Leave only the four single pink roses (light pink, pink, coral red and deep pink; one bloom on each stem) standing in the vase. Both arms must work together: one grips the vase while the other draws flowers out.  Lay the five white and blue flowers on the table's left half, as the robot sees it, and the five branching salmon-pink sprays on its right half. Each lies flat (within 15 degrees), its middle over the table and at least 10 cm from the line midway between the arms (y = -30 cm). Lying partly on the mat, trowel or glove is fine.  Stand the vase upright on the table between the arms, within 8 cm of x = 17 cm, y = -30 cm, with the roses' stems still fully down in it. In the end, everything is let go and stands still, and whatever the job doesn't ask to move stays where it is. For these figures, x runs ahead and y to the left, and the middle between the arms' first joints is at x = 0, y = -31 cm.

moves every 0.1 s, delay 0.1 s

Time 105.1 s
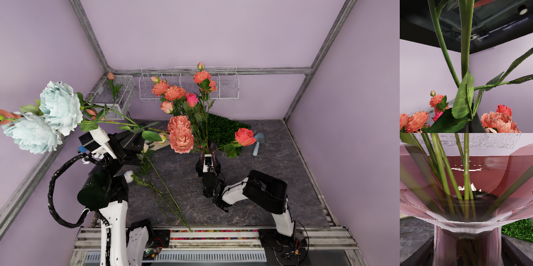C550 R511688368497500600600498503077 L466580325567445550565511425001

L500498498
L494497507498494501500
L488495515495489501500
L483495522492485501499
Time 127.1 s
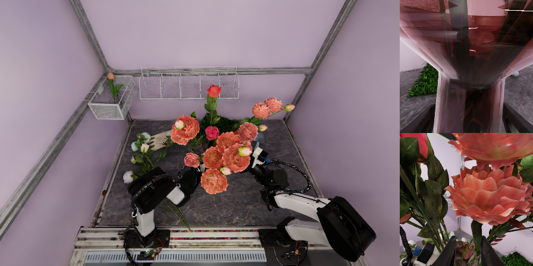C550 R536642353432455558566498575031 L512691368547505588588502453080

R502484514500506507500 L501497500
R498487512500504505500 L501497500
R495490510500502503500 L501497500
R494491510 L501497500
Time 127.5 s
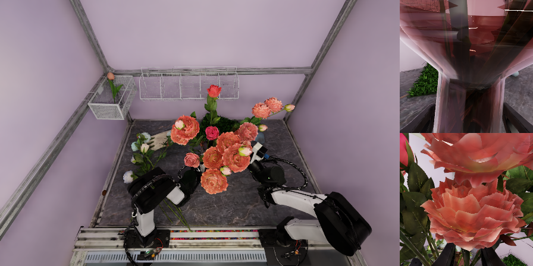C550 R536637357437452561569500572031 L512691368547505588588502453080

R495495507 L501497500
R497500504 L501497500
R499503502498501501482 L501497500
R499504503498501501482 L501497500
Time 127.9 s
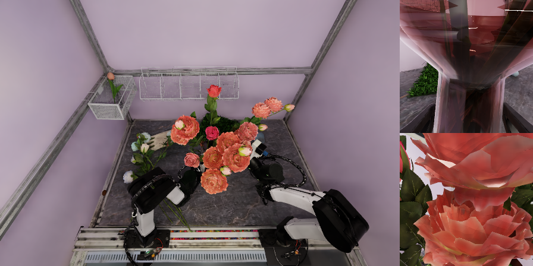C550 R535635359437451560570500572024 L512691368547505588588502453080

R499503502498500500477 L501497500
R499503502498500501486 L501498500
L501497500
R502502502 L501498500
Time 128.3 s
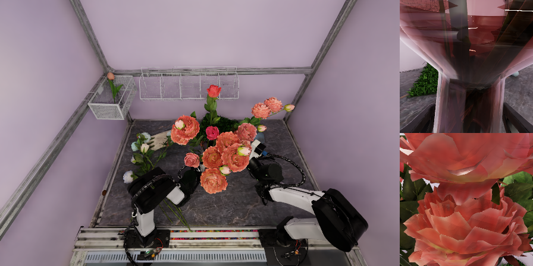C550 R534636358437451560568502573002 L512691368547505588588502453080

R503501503 L501498500
R503501503 L501498500
R507491501 L501498500
R511481498 L501498500
R518465495 L500498500
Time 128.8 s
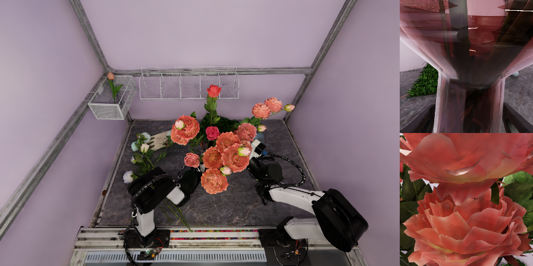C550 R534635358437452561568502573002 L512691368548505588588502452080

R525451492 L499498501
R530438489 L497498502
R533432488 L497498502
R534430487 L497498502
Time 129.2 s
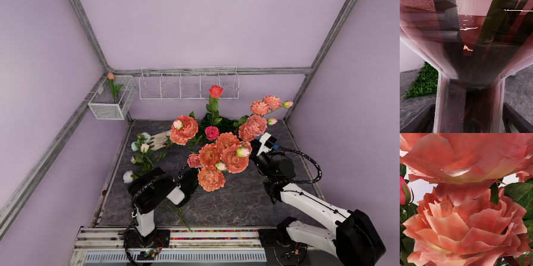C550 R542619356438452562569504573002 L513691367549505587587502451080

R533431486502501498499 L498498502
R532434486502501497499 L498498502
R530439486500500496499 L498498502
R529442487499499495499 L498498502
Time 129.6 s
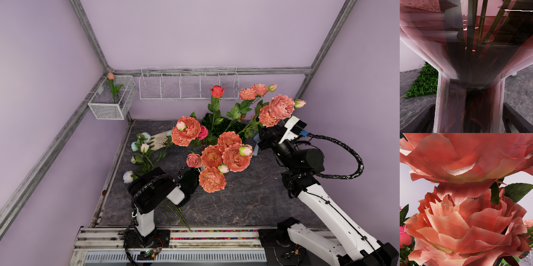C550 R553594353440449561570503571002 L512691367548505587587502452080

R528442485499499496499 L499498501
R514467488497497496499 L500498501
R500492494495494497499 L501498500
R491511499492492497499 L503498498
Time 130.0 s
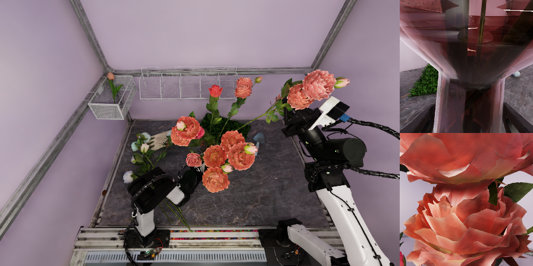C550 R563575348443446561574497567002 L511691368546505589589502454080

R492513501493493498499 L504498498
R494508498495494499499 L504498498
R495505495497494500499 L504498498
R496503496498496500499 L503498498
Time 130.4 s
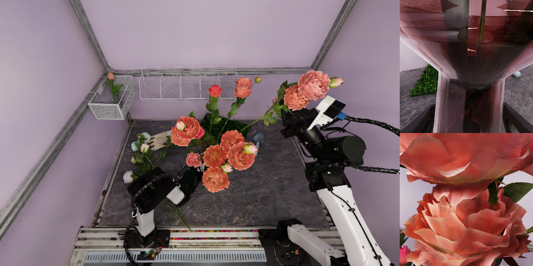C550 R561579349439450562571500570002 L511691368546505589589502454080

R497502498 L503498498
R499502500 L503498499
L502498499
L501498500
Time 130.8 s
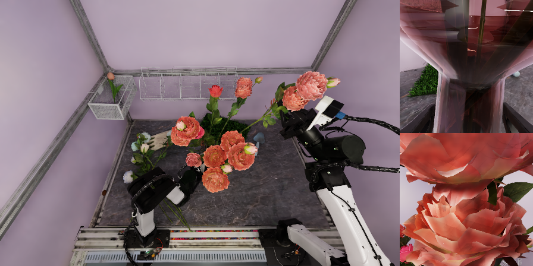C550 R561579349438451561570501572002 L511691368547505588588502453080

L501498500
L500498500
hold
L500498500
L500498500
L500498500
L499498501
hold
R511493506494504501499 L500498500
R521487511487508502499
R524497517481509500499 L500498500
